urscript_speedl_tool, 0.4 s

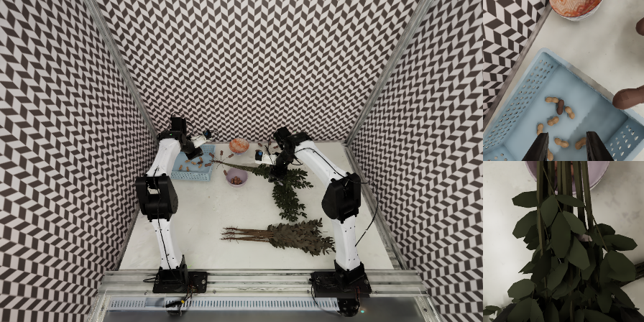R 124 746 527, -35 94 6, 21 2 98, 78. L -223 717 646, 26 83 50, 53 30 -79, 33. Camera 888, -2 78 63, 100 2 0

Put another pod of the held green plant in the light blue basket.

speedl(in_tool([0.000, 0.000, 0.000, 0.00, 0.00, 0.00]), a=5) # right
rq_move(57) # right
speedl(in_tool([0.042, 0.098, -0.093, -0.02, -0.15, 0.24]), a=5) # left
rq_move(165) # left
